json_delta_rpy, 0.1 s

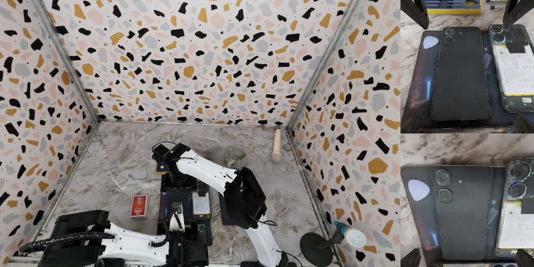R 267 26 88, 3 0 -100, 5 -100 0, 93. L 157 22 60, 81 3 -58, 5 -100 3, 92. Camera -99 -40 831, 68 -1 -74, 1 -100 3

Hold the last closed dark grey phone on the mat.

{"right": {"position": {"x": 0.2, "y": 0.2, "z": -2.2}, "rotation": {"roll": -0.1, "pitch": 0.0, "yaw": 0.0}}, "left": {"position": {"x": 1.7, "y": -0.1, "z": -1.3}}}
